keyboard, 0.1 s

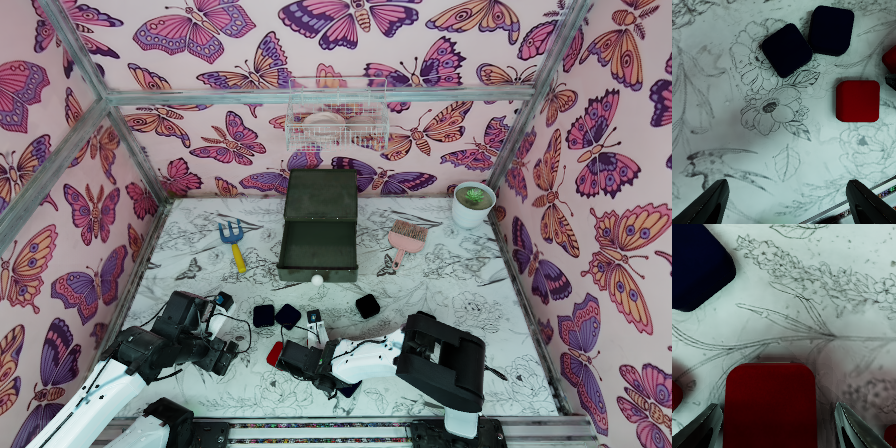R -49 890 310, -9 83 54, 98 -3 21, 82. L -274 779 287, 19 91 36, 89 0 -45, 83. Camera 907, -1 77 64, 100 1 0

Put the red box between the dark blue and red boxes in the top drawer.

R> f1
